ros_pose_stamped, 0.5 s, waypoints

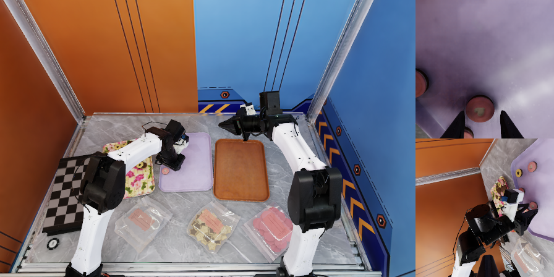R 457 -114 258, 32 87 -38, -23 -32 -92, 0. L 441 80 28, 19 -9 -98, -52 -86 -2, 37. Camera -128 -62 881, 64 0 -77, 0 -100 -1
right_pose: {position: {x: 0.4572, y: -0.1138, z: 0.2585}, orientation: {x: -0.809, y: 0.190, z: -0.070, w: 0.552}}
right_gripper: {position: 0.0000}
left_pose: {position: {x: 0.4406, y: 0.0795, z: 0.0276}, orientation: {x: 0.958, y: -0.268, z: 0.102, w: 0.018}}
left_gripper: {position: 0.0374}

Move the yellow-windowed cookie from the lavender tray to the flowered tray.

right_pose: {position: {x: 0.4571, y: -0.1137, z: 0.2585}, orientation: {x: -0.809, y: 0.190, z: -0.070, w: 0.552}}
left_pose: {position: {x: 0.4408, y: 0.0797, z: 0.0616}, orientation: {x: 0.957, y: -0.268, z: 0.106, w: 0.018}}
left_gripper: {position: 0.0377}
